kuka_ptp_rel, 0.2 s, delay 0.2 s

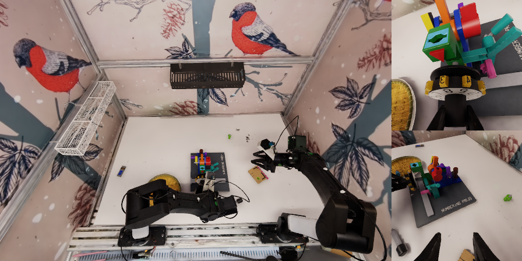R joints -9 72 47 -38 -55 -58, 284 -212 182, 38 77 -52, 89 -45 -1, 35. L joints -79 103 56 -40 -56 -65, 197 37 85, 81 13 -57, -5 -95 -30, 24. Camera -119 63 883, 64 0 -77, -2 -100 -1

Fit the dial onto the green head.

R: GRIP(35.3)
L: PTP_REL {A1 0.92, A2 -0.20, A3 -0.41, A4 1.57, A5 0.12, A6 1.73}
L: GRIP(19.9)
